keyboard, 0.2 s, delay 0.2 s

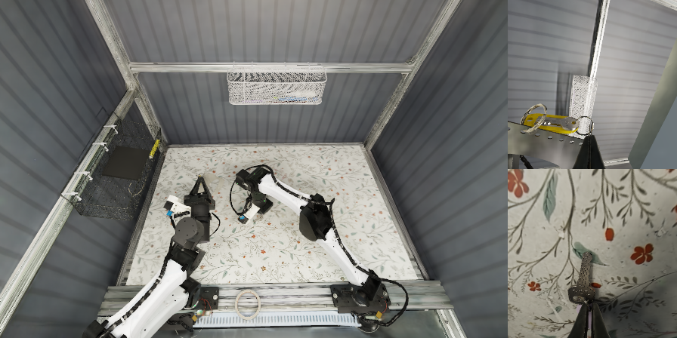R 28 878 431, 8 99 -6, -73 10 68, 5. L -175 580 396, -9 -21 97, -15 -96 -22, 2. Camera 900, 0 79 61, 100 0 0

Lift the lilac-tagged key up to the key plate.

R> x5 L> x2
